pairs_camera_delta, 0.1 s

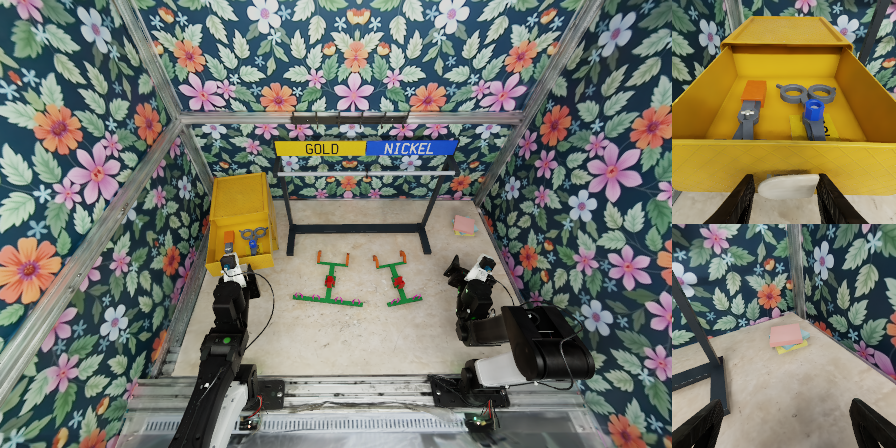R 429 129 878, 37 -63 68, 91 39 -13, 89. L -273 132 789, -20 -56 81, 98 -16 13, 42. Camera 886, 0 -63 -77

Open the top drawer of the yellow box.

R: position x=+0 y=+0 z=+0 | L: position x=+0 y=+0 z=+0 rotation rx=-0.3 ry=+0.0 rz=-0.1 grip=+13
